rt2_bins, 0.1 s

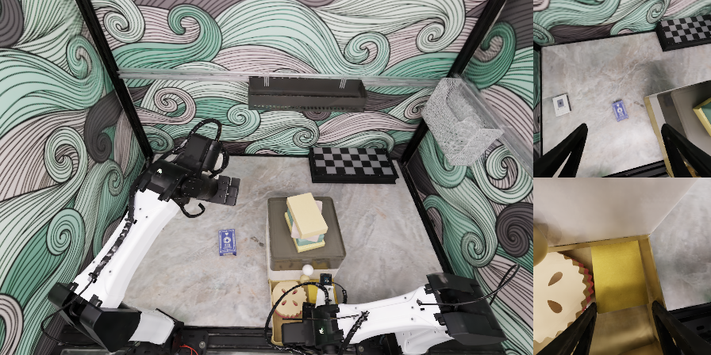R 86 -115 53, 54 -15 -82, -10 -99 11, 69. L 311 181 305, 58 -16 -80, -20 -98 4, 92. Camera -144 60 877, 66 -1 -75, 2 -100 2

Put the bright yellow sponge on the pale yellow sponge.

0 129 128 126 128 128 128 62 128 128 128 128 128 128 0
